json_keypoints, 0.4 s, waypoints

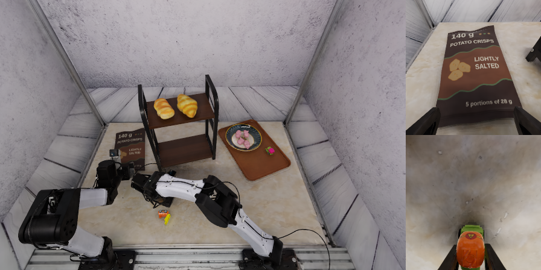R 245 116 26, 27 0 -96, -36 -93 -10, 27. L 388 333 86, 87 11 -49, 11 -99 -4, 85. Camera -130 -59 886, 66 0 -75, -1 -100 -1
{"right": {"points": [212.4, 116.4, 141.8, 252.9, 137.7, 28.5, 236.1, 94.2, 23.9]}, "left": {"points": [284.0, 319.5, 144.1, 393.6, 280.5, 83.9, 382.5, 384.7, 87.6]}}

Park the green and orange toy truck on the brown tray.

{"right": {"points": [221.7, 76.8, 181.7, 260.7, 92.5, 67.9, 247.8, 59.3, 64.5]}, "left": {"points": [256.9, 283.2, 160.9, 355.3, 236.2, 92.2, 360.1, 329.5, 99.3]}}
